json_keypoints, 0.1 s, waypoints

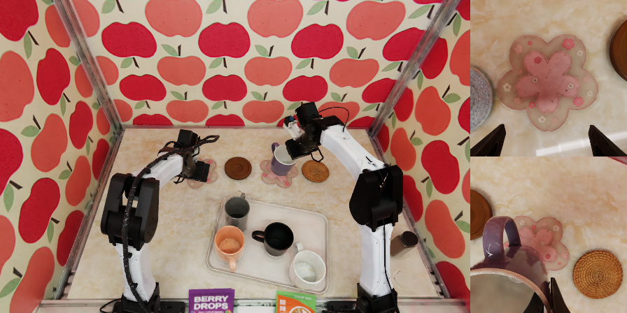R 500 -149 123, 36 16 -92, 39 -92 -1, 8. L 449 212 64, 42 -9 -90, -19 -98 0, 84. Camera -129 82 879, 63 -2 -78, -1 -100 2
{"right": {"points": [456.9, -168.1, 233.4, 494.1, -136.3, 122.9, 505.2, -162.5, 122.7]}, "left": {"points": [397.8, 222.8, 172.1, 438.7, 161.3, 64.2, 458.9, 263.5, 63.9]}}

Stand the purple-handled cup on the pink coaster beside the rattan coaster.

{"right": {"points": [484.7, -167.0, 189.6, 518.9, -143.4, 76.5, 526.0, -162.1, 76.6]}, "left": {"points": [397.5, 223.2, 171.1, 438.4, 161.0, 63.3, 458.9, 263.9, 62.8]}}
